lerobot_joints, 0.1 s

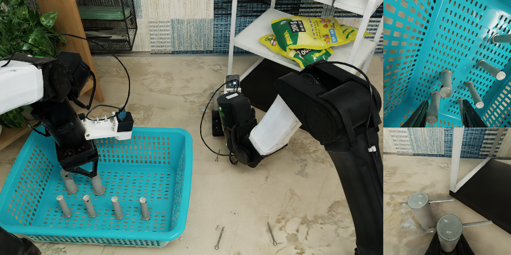R joints 34 129 59 47 29 11, 482 -73 23, 93 6 -37, 7 -100 1, 19. L joints -13 81 57 -60 8 56, 242 225 102, 6 -16 -99, -94 -35 0, 46. Camera -244 0 713, 69 2 -72, 2 -100 -2
{"right_j1.pos": 33.7, "right_j2.pos": 129.3, "right_j3.pos": 59.2, "right_j4.pos": 46.6, "right_j5.pos": 28.6, "right_j6.pos": 11.2, "right_grip.pos": 21, "left_j1.pos": -13.4, "left_j2.pos": 80.5, "left_j3.pos": 57.3, "left_j4.pos": -60.1, "left_j5.pos": 7.6, "left_j6.pos": 55.8, "left_grip.pos": 49}

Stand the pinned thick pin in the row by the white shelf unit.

{"right_j1.pos": 33.7, "right_j2.pos": 129.4, "right_j3.pos": 59.1, "right_j4.pos": 47.0, "right_j5.pos": 28.6, "right_j6.pos": 11.0, "right_grip.pos": 0, "left_j1.pos": -13.4, "left_j2.pos": 80.5, "left_j3.pos": 57.3, "left_j4.pos": -60.1, "left_j5.pos": 7.6, "left_j6.pos": 55.8, "left_grip.pos": 49}
